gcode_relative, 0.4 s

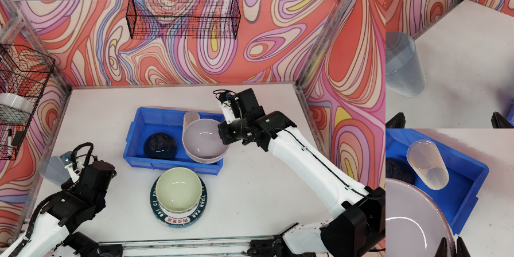R 337 -136 215, 52 26 -81, 38 -93 -5, 8. L 234 316 150, 71 45 -54, 57 -82 5, 86. Camera -80 -19 848, 56 -2 -83, -3 -100 0

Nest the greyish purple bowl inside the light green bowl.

T1 G91 G1 X-37.1 Y30.3 Z-4.8 A0.0 B0.4 C3.8 S0.0
T2 G91 G1 X-14.2 Y29.3 Z-3.4 A0.0 B-1.8 C5.7 S86.8
